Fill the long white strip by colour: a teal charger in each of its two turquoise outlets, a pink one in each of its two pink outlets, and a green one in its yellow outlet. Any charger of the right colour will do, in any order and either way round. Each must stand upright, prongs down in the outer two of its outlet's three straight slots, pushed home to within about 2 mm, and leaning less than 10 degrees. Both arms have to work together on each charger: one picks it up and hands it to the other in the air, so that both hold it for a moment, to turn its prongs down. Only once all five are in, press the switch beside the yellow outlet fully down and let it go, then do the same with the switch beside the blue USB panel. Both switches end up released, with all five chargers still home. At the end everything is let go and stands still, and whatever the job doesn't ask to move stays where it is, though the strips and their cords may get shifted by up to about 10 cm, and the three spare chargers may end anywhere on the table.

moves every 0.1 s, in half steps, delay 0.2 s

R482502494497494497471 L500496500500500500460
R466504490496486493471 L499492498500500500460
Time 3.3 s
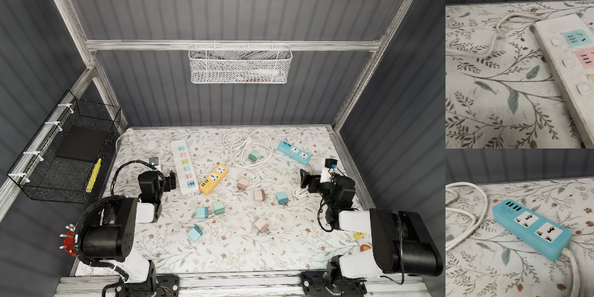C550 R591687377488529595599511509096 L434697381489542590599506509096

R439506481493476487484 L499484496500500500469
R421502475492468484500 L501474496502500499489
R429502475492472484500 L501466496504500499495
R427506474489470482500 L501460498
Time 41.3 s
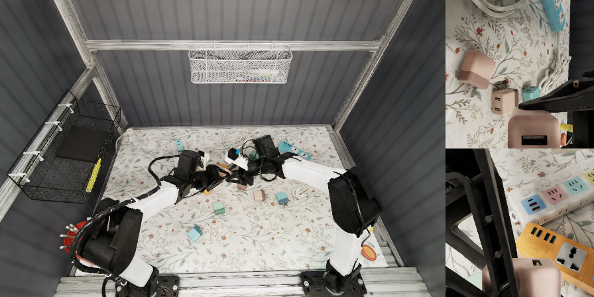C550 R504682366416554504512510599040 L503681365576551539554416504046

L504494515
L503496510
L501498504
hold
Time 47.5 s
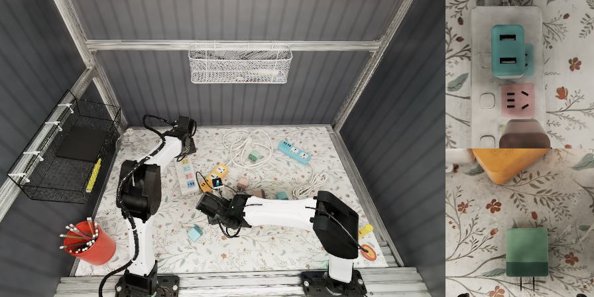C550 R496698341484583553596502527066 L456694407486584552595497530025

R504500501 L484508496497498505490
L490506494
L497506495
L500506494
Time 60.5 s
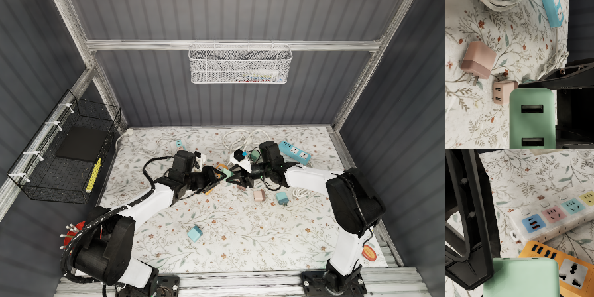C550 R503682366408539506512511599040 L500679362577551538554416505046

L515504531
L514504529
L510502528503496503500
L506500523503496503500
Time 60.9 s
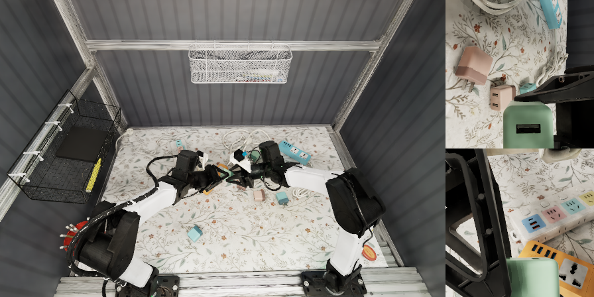C550 R503682366408539506512511599040 L503680364577551539553416504046

L504498522
L501502520
L501502518
L501502518
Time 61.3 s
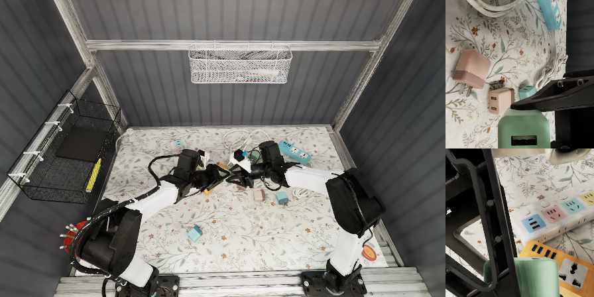C550 R503682366408539506512511599040 L504680365577550539554416503046

L500502515
L499502511
L499502504
hold
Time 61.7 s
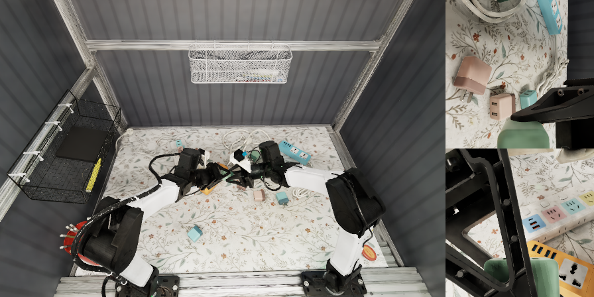C550 R503682366408539506512511599040 L504680367576551540554416504046

hold
hold
L500500500500500500460
L500500500500500500460
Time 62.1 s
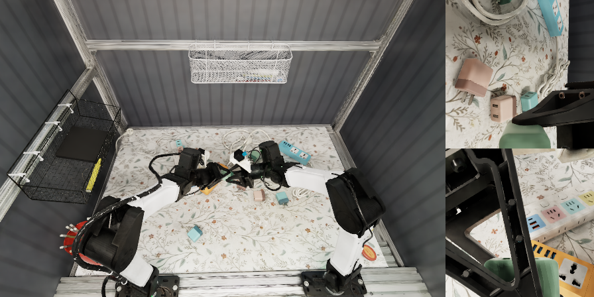C550 R503682366408539507512511599040 L504680367576551541555416504046

L500500500500500500475
L500498500500500500475
L500500500500500500475
hold
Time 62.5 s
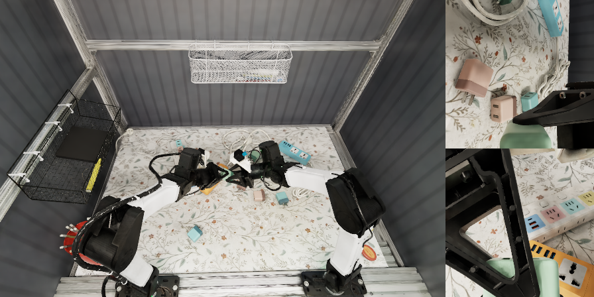C550 R503682366408539507512511599040 L504680367575551541555416504025

hold
hold
hold
R500500500500500500528
R500500500500500500528
R500500500500500500525
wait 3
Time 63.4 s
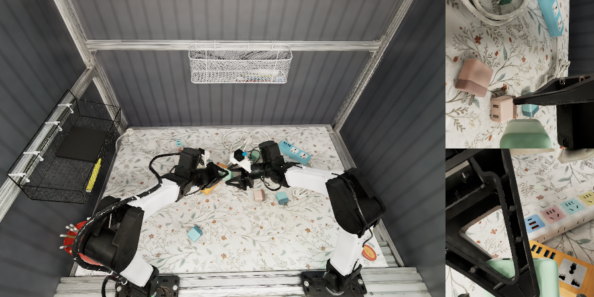C550 R503682367408539507512511599066 L504680367575551541555416504025

hold
R514494498
R526490497
R550486493497504497500
R568484484495508495500
R573488470491516490500 L488492493
R571500463488524485500 L474482486
R567518464482532478500 L456482489500496508490
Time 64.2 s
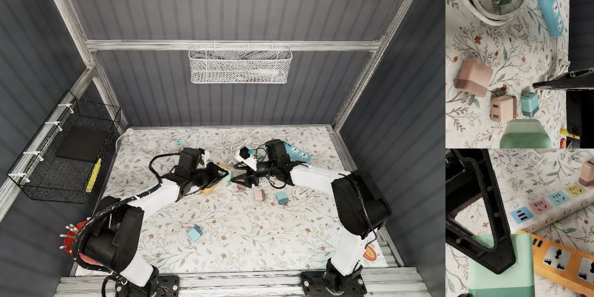C550 R511681369409541512517511598066 L504680367575551541555416504025

R566530468479538475500 L440480493501494518490
R569536473476542473500 L434490509500490531490
R572538475474544474500 L434504524499488542490
R574538476474546474500 L434516532499484550490
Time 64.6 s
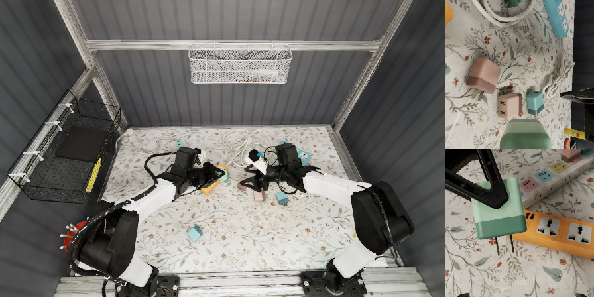C550 R520681365416549522532513594066 L499679367572555542559419505025

R576538476474546474500 L431532535496482555490
R578538473476546471500 L426550534493480558490
R578540473476548471500 L424552533491480558490
R579542471476548471500 L422546533491480558490
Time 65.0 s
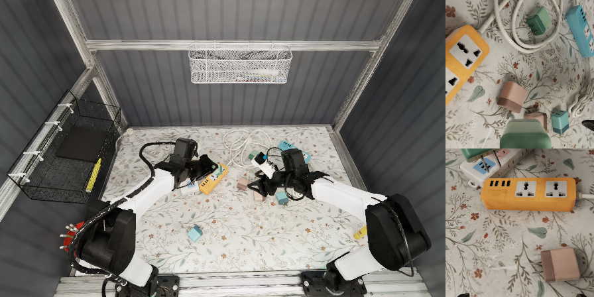C550 R529684362428560533552516584066 L492677374557567548573433507025

R581544468474548472500 L422538535493480560490
R581544468474548472500 L422536535495478559490
R582542466476548471500 L421538531493478560490
R582542466476548471500 L419538530493478560490
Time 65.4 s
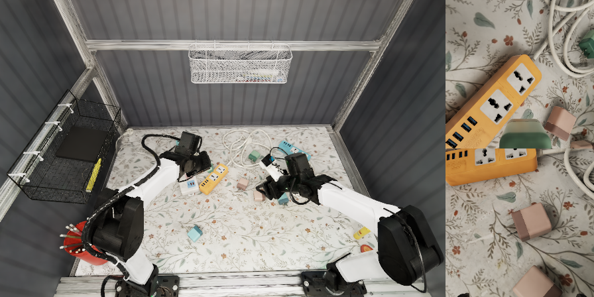C550 R539688361444572542571514569066 L484683381533579551587454515025

R581542462476548471500 L421534531493480560490
R579540463476548473500 L417534530494480557490
R577538461476544473500 L418532528495482553490
R561532463482534478500 L432524516494486541490
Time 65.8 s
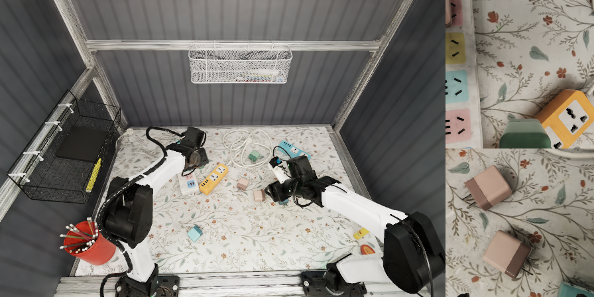C550 R549692359464581545586510551066 L475687389507585553594477525025

R549526466485526483500 L437520513493490529490
R540520471488522487500 L442516509495494520490
R536518472491518488500 L440514510496494516490
R532516473491516488500 L444516509495494512490
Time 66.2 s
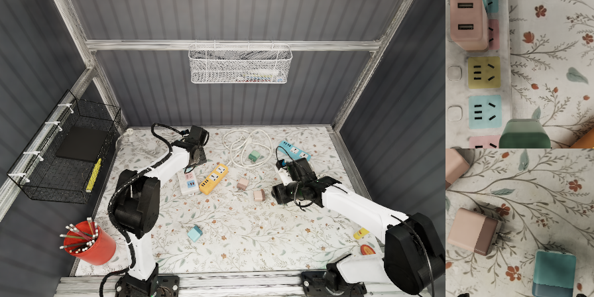C550 R556695357478587544593506536066 L469691393491585552596493528025

R528514474491514490500 L455516508496496509490
R525512477492512492500 L463514508498496509490
R523512477494510491500 L467512509500498508490
R521510478494508491500 L469512508500496506490
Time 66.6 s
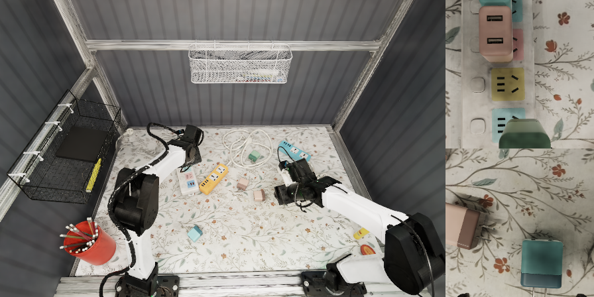C550 R559696356484589542595503530066 L463693395487585551595497530025

R521510478494508491500 L467514507498496507490
R519510478494508493500 L466516505496496507490
R516510481495506495500 L471512501496496507490
R514508482495504495500 L478508502497496505490
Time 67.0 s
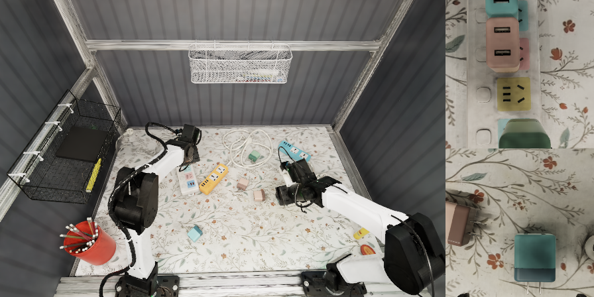C550 R561697355487590542596501526066 L461694396486585551595498530025

R514508482495504495500 L482504501
R514508482495504495500 L482502501
R512508482497504495500 L482502501
R510506485 L482502501
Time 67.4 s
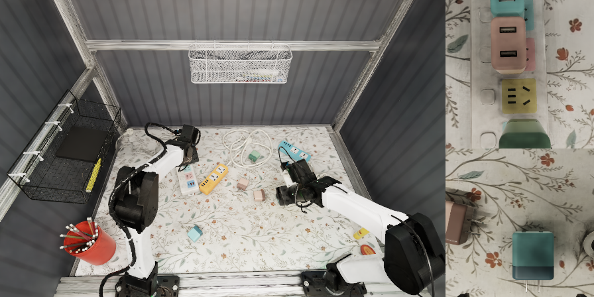C550 R561697355488590541597501525066 L460695396486585551595498530025

R507504488 L484502500
R504502493 L489504497
R501502496 L495502497
L497502497
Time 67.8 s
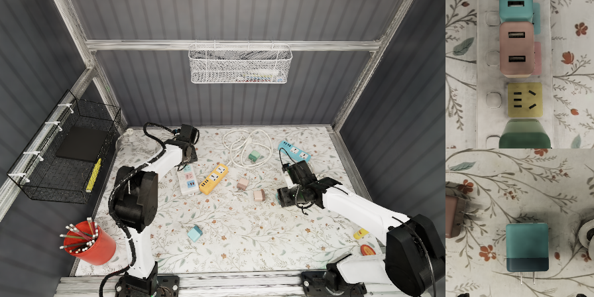C550 R563697353490591540597500524066 L458695397484585551595499531025

L499502496
L499502496
L499502496
L501502496
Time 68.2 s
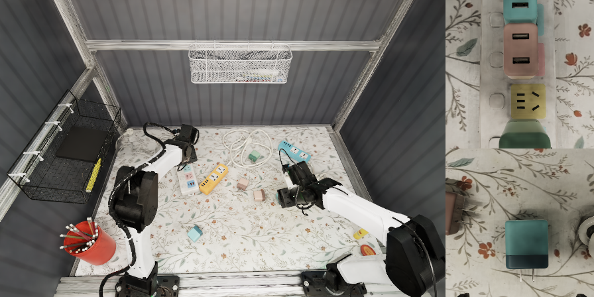C550 R563698352491591540597499524066 L457695397483585550595500531025

hold
hold
hold
hold
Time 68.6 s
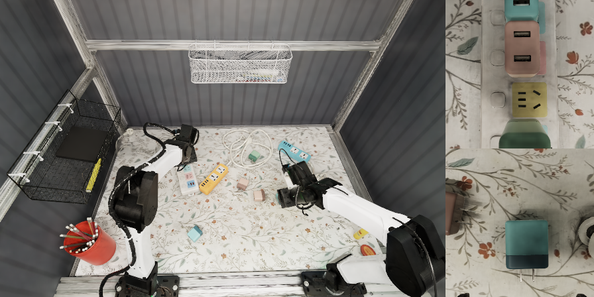C550 R563698352491591540597499524066 L457695397483585550595500531025

R501518510 L500492516506500498490
R501536520 L500484533512500497490
R503554528500498500500 L498486540512500499490
R502560531 L496490540512500499490
R502552531 L495496535510500497490
R498538530503496503500 L495498528508502498490
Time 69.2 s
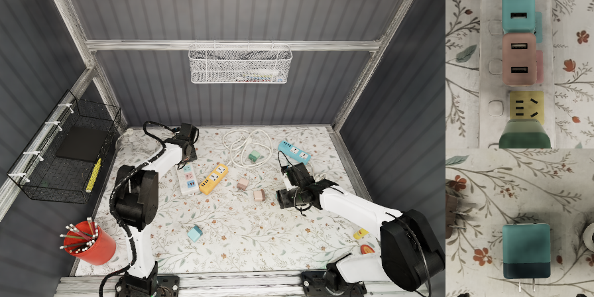C550 R563703354492592539597499523066 L457694399483584552595499531026

R495530526505496505500 L496500524506502498490
R495528520503496503500 L497502521
R495528514 L501504518
R495528512 L500504516504502499490
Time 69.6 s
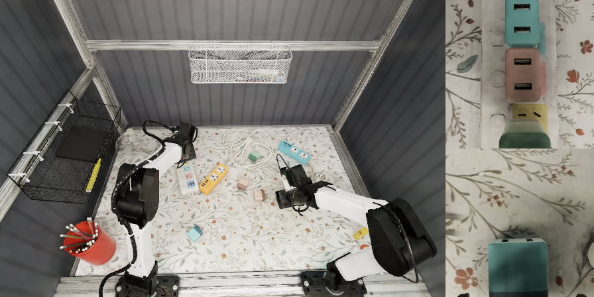C550 R564709357492591540597498523066 L456695402483584552595500532026

R496528509 L500506515
R498528509 L500508515
R498526509 L498506515503500497490
R498520507 L499502513
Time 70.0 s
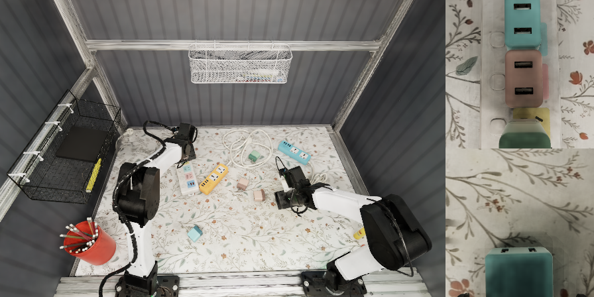C550 R564712358492591541597498524066 L455697402482584552595501531026

R497514505 L501498512
R497512503 L503494512
R499512502 L503494512
R498512501 L503494512
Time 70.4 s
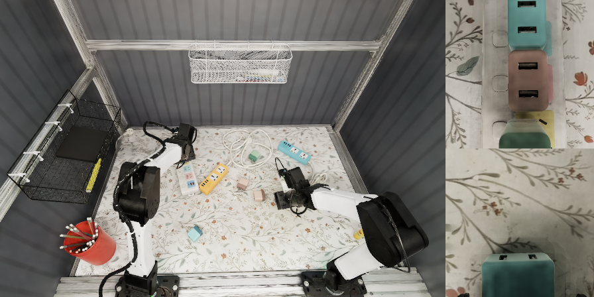C550 R564713358492591541597498524066 L455698402482584551595501531026

R498512501 L503496512
R500510500 L504496509
R498506501 L503498505
L503500503
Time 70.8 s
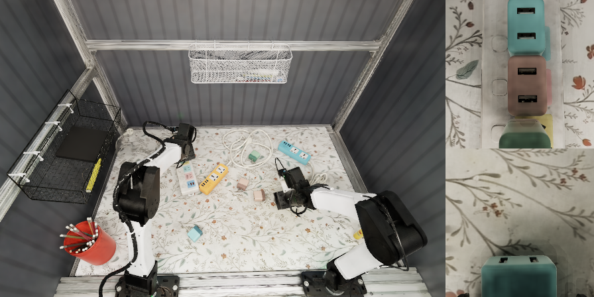C550 R563714358491591541597499524066 L455697403483583552595500532026

hold
hold
hold
hold
